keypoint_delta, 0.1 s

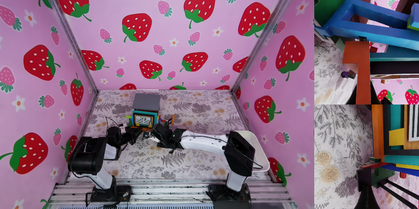R 16 786 406, -21 79 58, 19 -55 81, 0. L -109 790 447, 75 24 62, 5 -95 31, 8. Camera 885, -1 77 64, 100 1 0

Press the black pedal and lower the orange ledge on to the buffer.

R501482498493495503494495503 L500500500500507498500493502
